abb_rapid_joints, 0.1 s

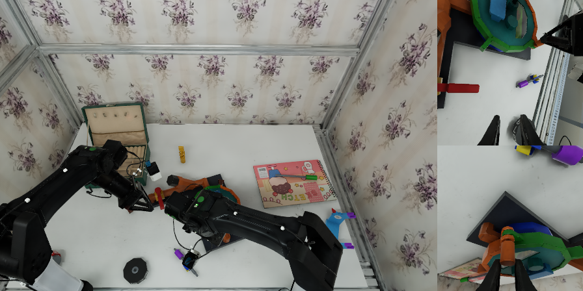R joints 59 99 77 -67 16 -90, 195 -54 106, 27 -11 -96, 50 86 4, 15. L joints -12 94 74 -72 41 46, 252 138 153, -16 -64 -75, -79 -37 48, 21. Camera -113 -62 867, 65 -1 -76, 0 -100 2
T_ROB_R: MoveAbsJ [59.3,98.8,76.5,-66.7,16.3,-89.7], vmax, fine, tool0;
T_ROB_R: g_MoveTo 14.6;
T_ROB_L: MoveAbsJ [-12.0,94.1,74.5,-72.4,41.4,45.7], vmax, fine, tool0;
T_ROB_L: g_MoveTo 21.3;

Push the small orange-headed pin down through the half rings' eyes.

T_ROB_R: MoveAbsJ [59.1,99.3,75.6,-65.3,16.1,-90.0], vmax, fine, tool0;
T_ROB_R: g_MoveTo 0.0;
T_ROB_L: g_MoveTo 21.4;
